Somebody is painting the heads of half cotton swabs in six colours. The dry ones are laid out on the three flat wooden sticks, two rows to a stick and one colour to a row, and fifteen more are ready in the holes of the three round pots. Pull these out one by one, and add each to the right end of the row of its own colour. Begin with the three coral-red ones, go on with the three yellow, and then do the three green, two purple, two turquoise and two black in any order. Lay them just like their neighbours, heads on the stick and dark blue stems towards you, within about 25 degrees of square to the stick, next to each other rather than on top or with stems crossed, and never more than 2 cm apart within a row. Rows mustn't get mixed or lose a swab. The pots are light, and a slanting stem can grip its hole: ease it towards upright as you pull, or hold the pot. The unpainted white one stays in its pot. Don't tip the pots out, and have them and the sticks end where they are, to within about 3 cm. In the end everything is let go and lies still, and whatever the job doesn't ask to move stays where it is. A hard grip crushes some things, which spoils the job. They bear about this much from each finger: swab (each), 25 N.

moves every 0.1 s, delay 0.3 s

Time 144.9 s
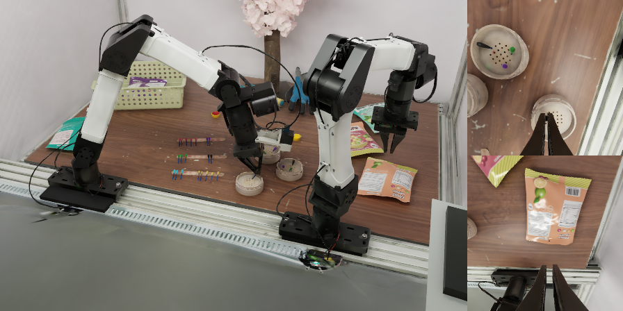C535 R591679508501600503595500468011 L513698518530595493486497401005

L502503501
L501503501
L501503500
L500503500
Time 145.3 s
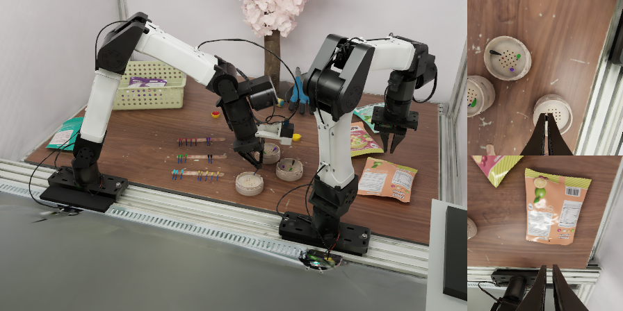C535 R591679508501600503595500468011 L514695518533594493486498401005

L499503500
L499503500
L498504500
L498503500
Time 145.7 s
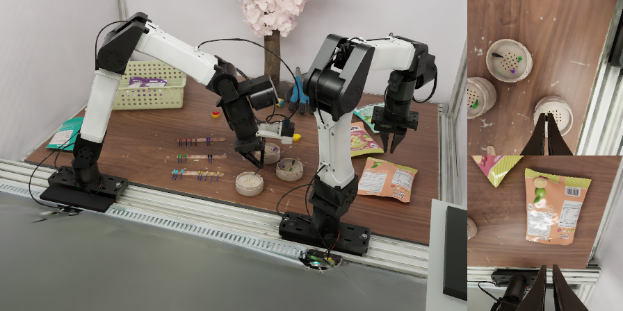C535 R591679508501600503595500468011 L515695519534594493486498401005

L498503500
L498504500
L498503500
L498503500
L498503500
L498503500
L498503500
L500496500
L502488500500500500500
L499478504500494502500
L496468508499488503500
L486474519498474507500
L474485528497461512500
L462495536494449516500
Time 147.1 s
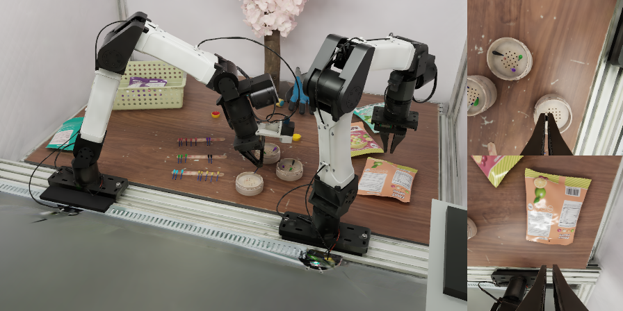C535 R591679508501600503595500468011 L514693519532594493488497401005

L459496540492441517500
L458496540490437515500
L457496539488435514500
L457498534486435512500
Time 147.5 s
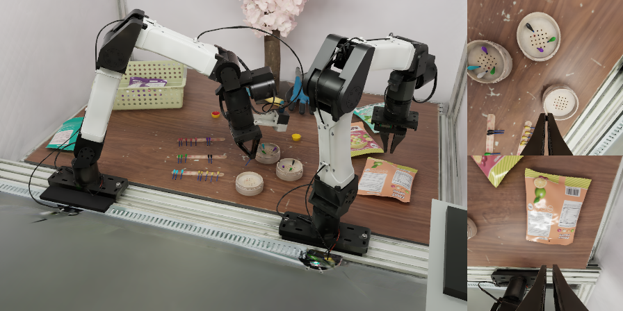C535 R591679508501600503595500468011 L508692526522598498524492403005

L456500529483435510500
L458505520483442508500
L464507514483448507500
L475511505486461507500
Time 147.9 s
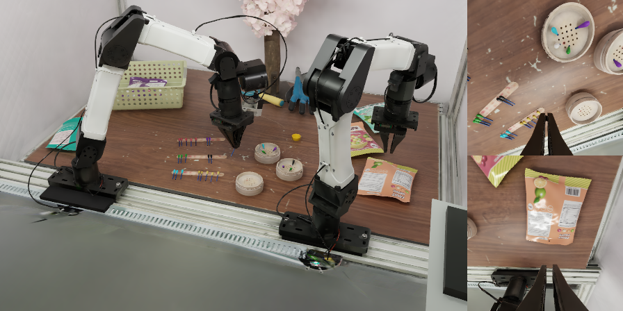C535 R591679508501600503595500468011 L496694543509599495583490445005

L485515500489472507500
L493513495493484505500
L495513494495491506500
L495510494496495505500
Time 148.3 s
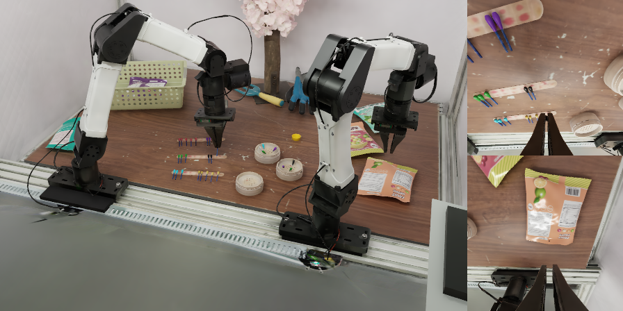C535 R591679508501600503595500468011 L487698548507599485599491486005

L495506495498497505500
L495503496499499504500
L495502496499499504500
L495502497499499504500
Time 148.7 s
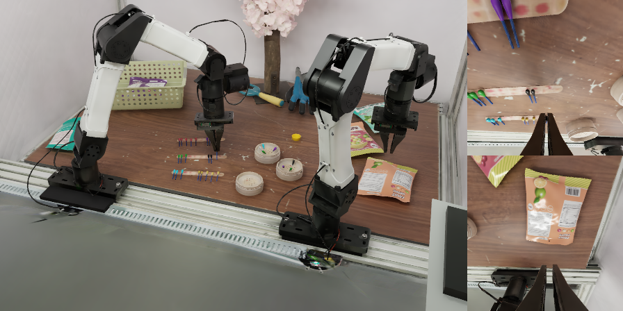C535 R591679508501600503595500468011 L487701548506598481600493496005

L495502497499499504500
L495502497499500503500
L495501497
L496500498
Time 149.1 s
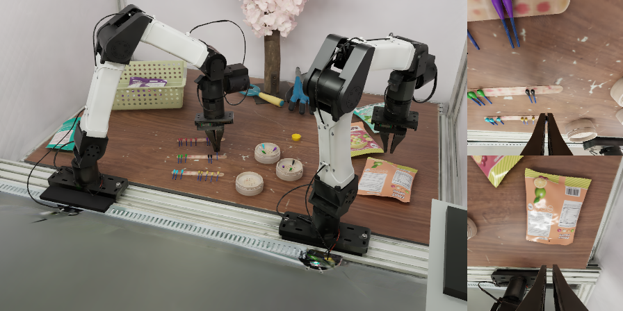C535 R591679508501600503595500468011 L487702548506598481600494498005

L497500498
L498500499
hold
hold
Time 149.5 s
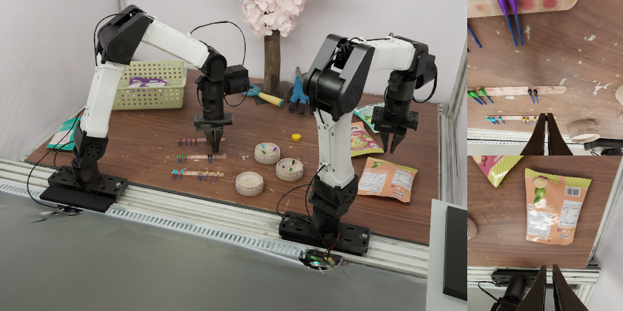C535 R591679508501600503595500468011 L486702548504598480600495498005

hold
L502503501501499500500
L503507502501498501500
L503511505502498501500
L503514509504499502500
L504512513507499501500
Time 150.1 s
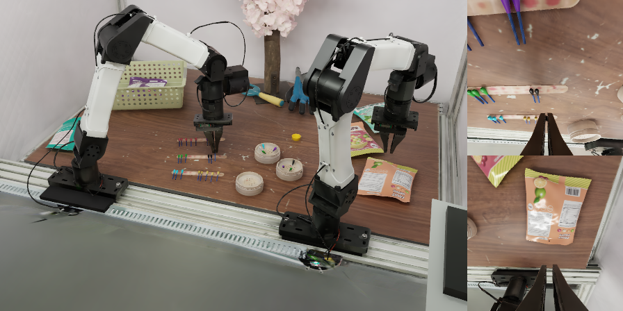C535 R591679508501600503595500468011 L485702547504598480600496498005

L504511515508499501500
L504509514508499500500
L504509512506499501500
L504509511506499500500
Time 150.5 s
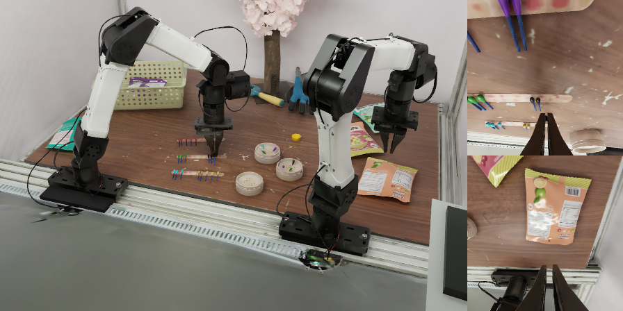C535 R591679508501600503595500468011 L485706548500598482600499499005

L503509510505500500500
L503505507503500500500
L503502505
L503502505
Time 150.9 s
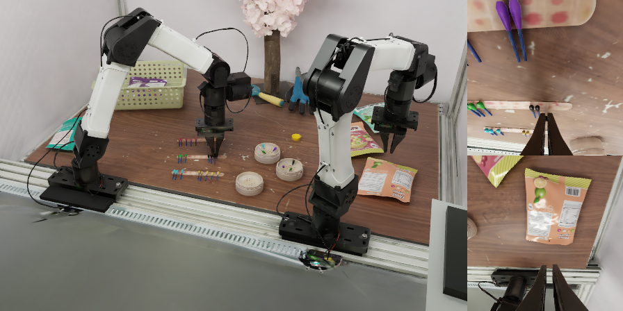C535 R591679508501600503595500468011 L485707550499599485600500499005

L503502505
L503501505
L503501505
L503501505
L503501505
L503501505
L503501504
L503500503
L502499502
L502499501
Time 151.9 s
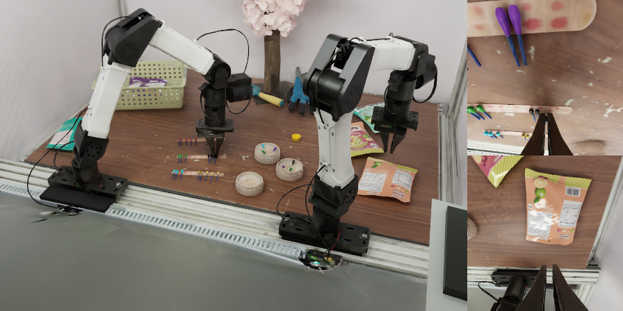C535 R591679508501600503595500468011 L485708550499599486600501499005

L502499501
hold
hold
hold
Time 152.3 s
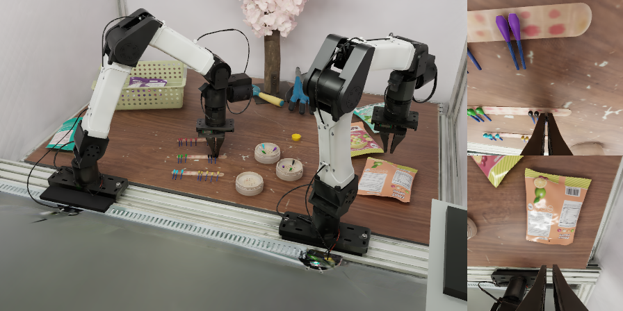C535 R591679508501600503595500468011 L486708551499599487600501499005

L499499498
L499499498
L499499498499499500505
L499499498499499500505
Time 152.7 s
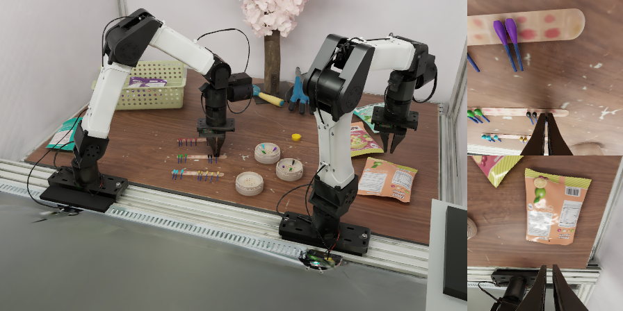C535 R591679508501600503595500468011 L486708552500599488600500499005

L499499498
L499499498
L499499498
L499499499
L500493500500500498500
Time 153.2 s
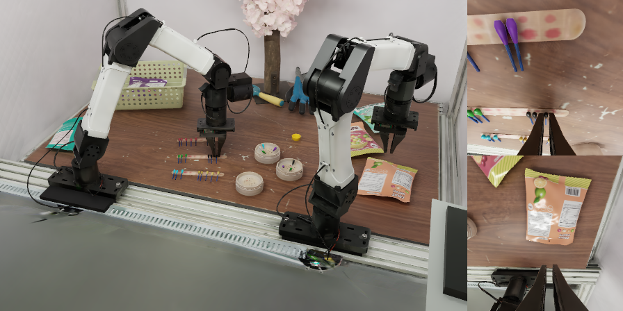C535 R591679508501600503595500468011 L486708552500599488600500499008

L502486501501500496500
L507472503504501492506
L511458505506501487506
L522449506508512485500
L531448506509524486500
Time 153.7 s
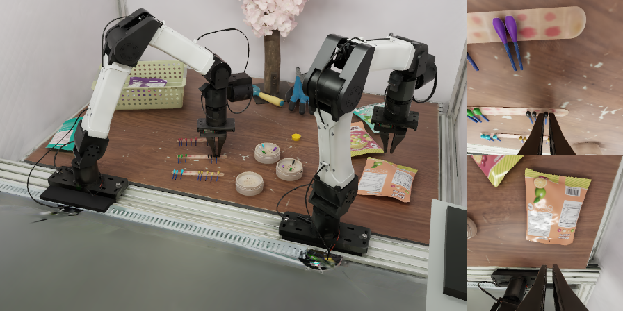C535 R591679508501600503595500468011 L486708551500599488600500500010

L539465503508542492500
L540482499508556498500
L535500496509565503500
L529510495510569506500
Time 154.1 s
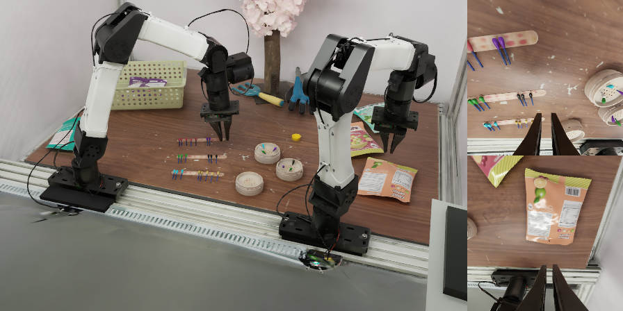C535 R591679508501600503595500468011 L494694553514599493598486488014

L526507496511571505500
L529500499512572502500
L531498500512572500500
L531500500512573499500
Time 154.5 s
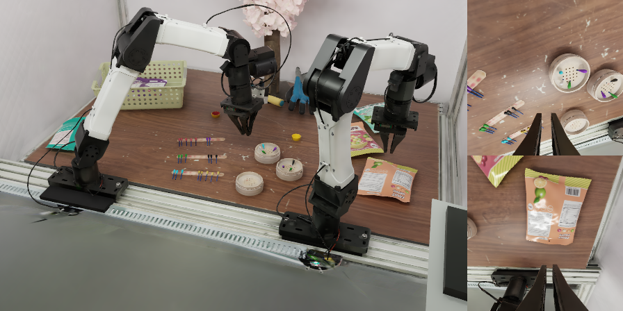C535 R591679508501600503595500468011 L508691552512599493575487435014

L528504500510570499500
L526508500509568499500
L519514499507558499500
L514518498505550499500
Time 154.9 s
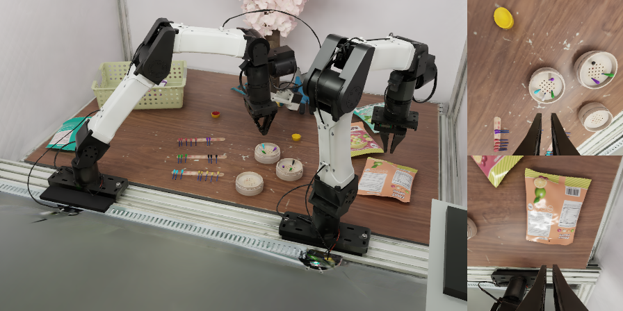C535 R591679508501600503595500468011 L520690552511599497517495402014

L507519496503535499500
L508516497502523498500
L507511497501514497500
L507508497500509498500
